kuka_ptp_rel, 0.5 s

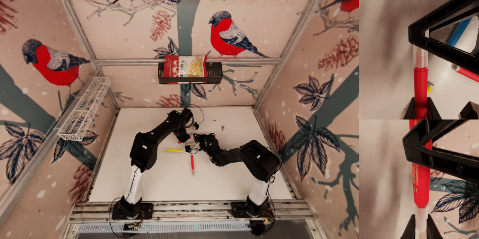R joints 35 108 42 47 7 -87, 405 -39 83, 83 45 -34, 31 14 94, 14. L joints -34 125 110 -67 5 28, 370 38 89, 6 -14 -99, -88 -47 2, 14. Camera -118 64 881, 64 0 -77, -1 -100 0

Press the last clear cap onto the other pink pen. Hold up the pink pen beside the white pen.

R: PTP_REL {A1 0.01, A2 -0.24, A3 0.01, A4 -0.40, A5 0.16, A6 -0.02}
R: GRIP(0.0)
L: PTP_REL {A1 0.09, A2 -0.12, A3 -0.28, A4 0.27, A5 -0.05, A6 0.21}
L: GRIP(0.0)
